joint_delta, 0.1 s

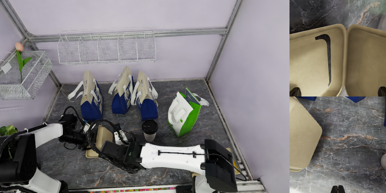R joints 75 93 69 -40 33 45, 192 33 147, 63 21 -75, 34 -94 2, 0. L joints 1 93 45 -42 48 -1, 245 179 53, 0 -75 -66, 3 -66 75, 94. Camera -88 -67 824, 64 -1 -77, -4 -100 -2

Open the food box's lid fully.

R498501503503497495500 L499502502514484483501
